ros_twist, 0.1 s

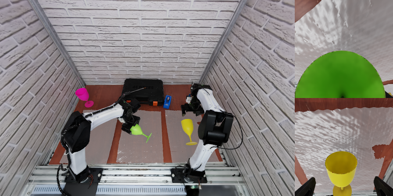R 350 -367 120, -7 -3 -100, 0 -100 3, 94. L 267 33 65, -12 -19 -97, 86 -52 0, 80. Camera -52 -54 805, 63 -1 -78, 0 -100 1

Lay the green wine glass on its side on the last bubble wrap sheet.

right_twist: {linear: {x: 0.000, y: 0.000, z: 0.000}, angular: {x: 0.00, y: 0.00, z: 0.00}}
right_gripper: {position: 0.094}
left_twist: {linear: {x: 0.000, y: -0.001, z: -0.089}, angular: {x: 0.14, y: 0.15, z: 0.00}}
left_gripper: {position: 0.068}
